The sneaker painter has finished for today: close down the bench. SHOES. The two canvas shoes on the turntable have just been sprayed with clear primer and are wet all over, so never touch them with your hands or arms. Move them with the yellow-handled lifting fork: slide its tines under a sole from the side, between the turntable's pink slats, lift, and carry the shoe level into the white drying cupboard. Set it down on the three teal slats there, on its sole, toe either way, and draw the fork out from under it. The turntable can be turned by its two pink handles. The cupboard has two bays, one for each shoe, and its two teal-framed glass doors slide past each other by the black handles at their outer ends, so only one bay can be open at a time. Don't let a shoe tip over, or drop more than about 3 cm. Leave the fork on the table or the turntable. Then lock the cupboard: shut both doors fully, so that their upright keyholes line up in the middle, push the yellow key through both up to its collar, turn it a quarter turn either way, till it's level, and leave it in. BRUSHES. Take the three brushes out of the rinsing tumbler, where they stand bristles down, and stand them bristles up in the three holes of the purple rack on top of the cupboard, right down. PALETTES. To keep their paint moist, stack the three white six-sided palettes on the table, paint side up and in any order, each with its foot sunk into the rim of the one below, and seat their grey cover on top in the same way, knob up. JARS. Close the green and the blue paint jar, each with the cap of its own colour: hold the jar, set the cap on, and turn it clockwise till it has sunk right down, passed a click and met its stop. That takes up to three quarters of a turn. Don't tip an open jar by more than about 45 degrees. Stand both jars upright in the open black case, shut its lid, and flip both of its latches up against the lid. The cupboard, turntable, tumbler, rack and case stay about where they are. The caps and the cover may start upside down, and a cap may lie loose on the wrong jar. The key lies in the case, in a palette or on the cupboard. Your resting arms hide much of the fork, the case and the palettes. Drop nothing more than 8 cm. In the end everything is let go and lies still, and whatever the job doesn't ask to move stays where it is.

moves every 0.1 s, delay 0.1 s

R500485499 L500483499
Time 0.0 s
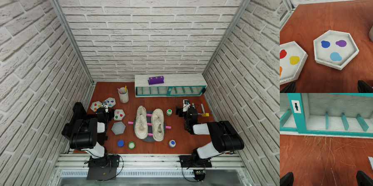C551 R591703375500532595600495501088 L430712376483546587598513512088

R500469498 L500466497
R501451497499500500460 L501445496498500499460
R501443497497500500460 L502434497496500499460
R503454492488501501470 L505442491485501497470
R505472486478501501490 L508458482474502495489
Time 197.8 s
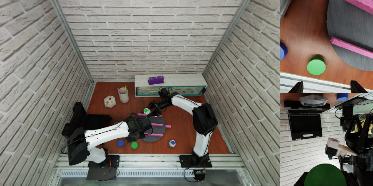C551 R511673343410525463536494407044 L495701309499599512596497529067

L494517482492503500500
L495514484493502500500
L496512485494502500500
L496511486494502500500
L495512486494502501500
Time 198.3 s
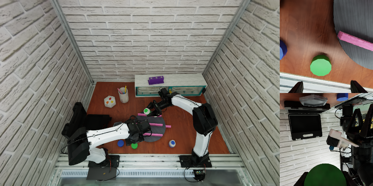C551 R511673343410525463536494407044 L493706305499600507596500527067

L494512487494501501500
L494512487494501501500
L494510488494501501500
L495508489495501501500
L496507490495500501500
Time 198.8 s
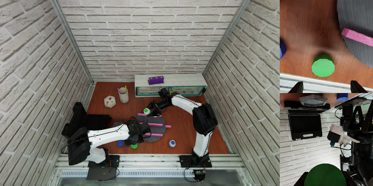C551 R511673343410525463536494407044 L493708304498600504597500526067

L495506491496500501500
L495506490496500501500
L495506490496500502500
L496504492496500501500
L498502495
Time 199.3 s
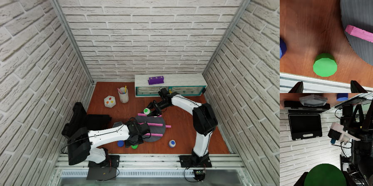C551 R511673343410525463536494407044 L492709302498600502597501525067

L497502497
L498501499
hold
hold
hold
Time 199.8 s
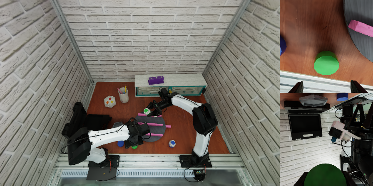C551 R511673343410525463536494407044 L492710301498600500597502525067

L500510501
L500521501
L501529502
L504530503501499499500
L508523505502499497500
L509517506503499496500
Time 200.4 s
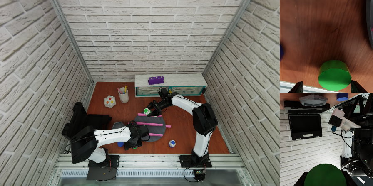C551 R511673343410525463536494407044 L489719300494600498597506525067

L509510506503499496500
L508505505502499497500
L506502505
L504501504
L504500503
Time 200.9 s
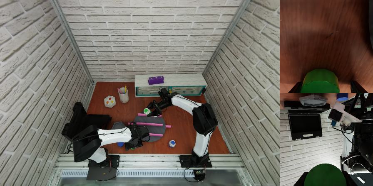C551 R511673343410525463536494407044 L491722300497600499597504525067

L503500503
L503500503501500499465
L502500503501500499465
L501500502501500500482
L501500502501500500489
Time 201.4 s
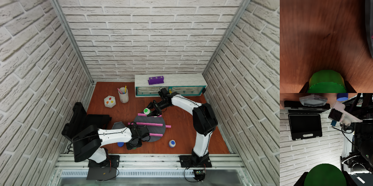C551 R511673343410525463536494407044 L491722301497600500597503525044

L501500502501500500489
L501500502501500500489
L501486502
L501473502
L502462506502502499490
L500457509503505498490
L499450518504511497490
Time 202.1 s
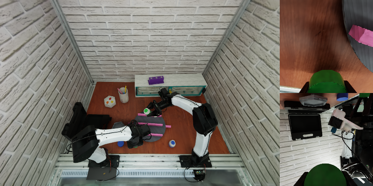C551 R511673343410525463536494407044 L494716303500600501597500525044

L499445524505517496490
L502439530507522495490
L504436531508525494490
L504436530508528493490
L505436529508529493490
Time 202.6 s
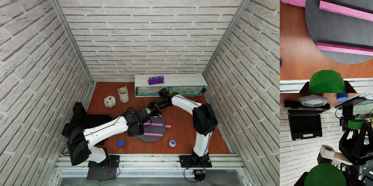C551 R511673343410525463536494407044 L499693316511599511599488508044

L507441528507530493490
L510445527506531494490
L515453529506531494490
L518458530506531493490
L517469524505528494490
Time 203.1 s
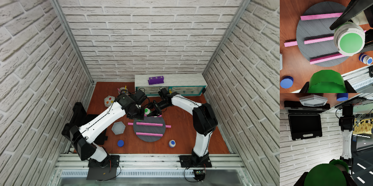C551 R511673343410525463536494407044 L503670333525595518595479477044

L515478517503523494490
L513485509502519495490
L510488503501515496490
L510493502501511496490
L510497501501509496490
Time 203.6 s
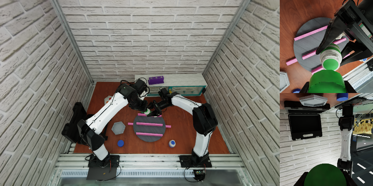C551 R511673343410525463536494407044 L507664342533593517587477457044

L510499502501507496490
L510498502501506496490
L510499502501504496490
L510500502501503495490
L511502502501503495490
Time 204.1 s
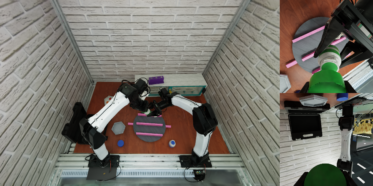C551 R511673343410525463536494407044 L508665342533593515585477453044

L511505501501503496490
L509503500501503496490
L509500499501503496490
L508497499501503496490
L508497498501503496490
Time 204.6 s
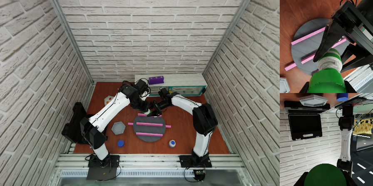C551 R511673343410525463536494407044 L509667343534593515585476453044

L507497498501503496490
L507497498501503496490
L506497498500503497490
L504496498501502498490
L502496498
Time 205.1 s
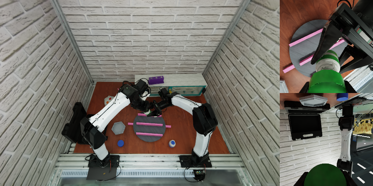C551 R511673343410525463536494407044 L511667343536592515584475452044

L501497499
L500497499
L500497499
L500497499
L499498499
L499498499
L499498499
L499498499
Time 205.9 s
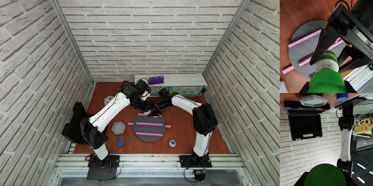C551 R511673343410525463536494407044 L511667343537592515584474451044

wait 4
L500505499498500501490
L500509498496501501490
L500509498496501501490
L500508498496501501490
L499507499497501501490
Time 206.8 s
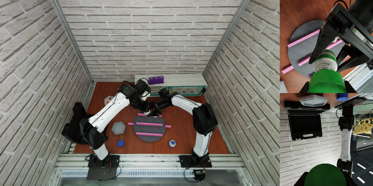C551 R511673343410525463536494407044 L511666343538592515583474451044

L499507499497500501490
L500510499497500501490
L502512499497500501490
L503513501
L505511503
